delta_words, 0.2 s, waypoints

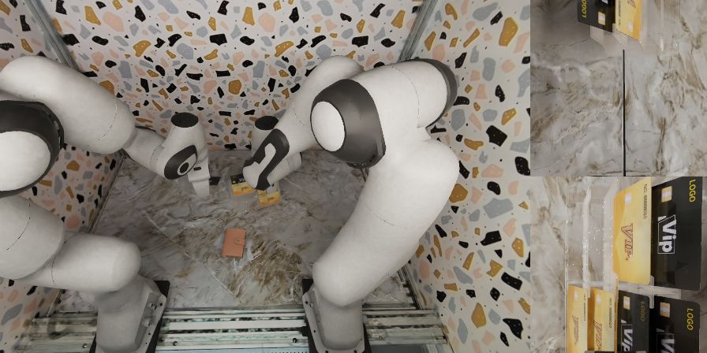R 9 720 611, -2 99 13, -29 -13 95, 1. L -210 684 562, -4 99 10, 30 11 -95, 1. Camera 868, 2 76 65, 100 -2 0

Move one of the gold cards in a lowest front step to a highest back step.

R right 39 up 13 away 10 tipnear 1 ccw 1 tipleft 1 close 1 L right 42 down 10 away 9 tipaway 0 close 1
